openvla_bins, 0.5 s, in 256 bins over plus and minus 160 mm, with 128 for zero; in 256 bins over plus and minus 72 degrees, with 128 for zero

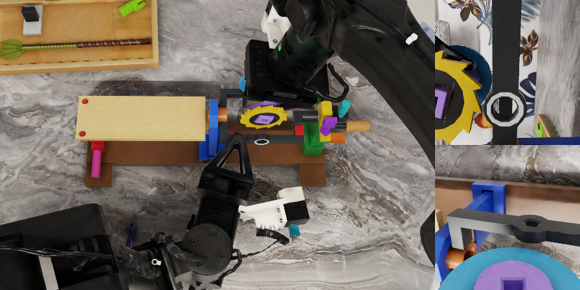R 61 -58 753, -29 38 88, 96 11 27, 40. L 27 1 775, 26 -89 37, -3 37 93, 14. Camera 834, 3 -36 -93

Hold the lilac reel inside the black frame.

128 133 137 128 128 128 0 128 128 128 128 128 128 0
